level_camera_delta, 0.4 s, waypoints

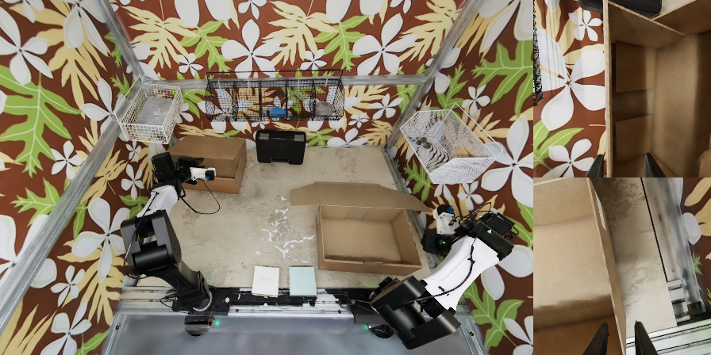R 494 706 246, 9 92 38, 96 1 -27, 23. L -294 677 579, 37 42 83, -5 90 -43, 33. Camera 878, -3 80 59, 100 4 0

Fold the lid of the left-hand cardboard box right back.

R503488494501509499501 L499488502505502500501
